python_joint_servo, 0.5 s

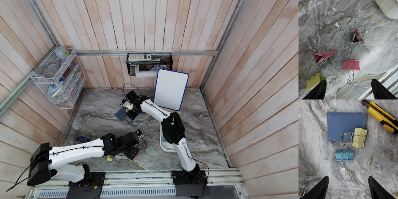R joints 41 129 115 -53 -5 -13, 398 50 94, 23 31 -92, 81 -59 1, 72. L joints -67 79 55 -45 -9 -22, 147 37 108, 29 -26 -92, -68 -74 0, 72. Camera -115 -60 895, 63 -1 -78, -2 -100 0
right.servo_j([0.711, 2.259, 2.002, -0.920, -0.080, -0.233])
right.gripper.move(0.072)
left.servo_j([-1.166, 1.380, 0.960, -0.791, -0.163, -0.385])
left.gripper.move(0.072)

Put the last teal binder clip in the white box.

right.servo_j([0.726, 2.324, 2.095, -0.955, -0.090, -0.235])
right.gripper.move(0.073)
left.gripper.move(0.073)
